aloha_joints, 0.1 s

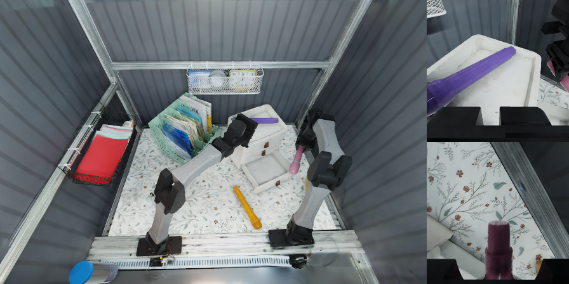R joints -19 120 116 -72 5 13, 392 -443 147, 20 -16 -97, -54 -84 2, 30. L joints -48 119 111 -12 0 1, 414 -147 254, 64 -69 -34, -74 -68 -1, 0. Camera -107 54 899, 62 -3 -79, -6 -100 -1
[-0.831, 2.076, 1.939, -0.215, -0.008, 0.012, 0.00, -0.331, 2.088, 2.019, -1.258, 0.080, 0.226, 0.40]

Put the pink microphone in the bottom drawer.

[-0.830, 2.091, 1.902, -0.232, -0.010, 0.001, 0.00, -0.225, 1.780, 1.676, -1.132, 0.158, 0.764, 0.00]
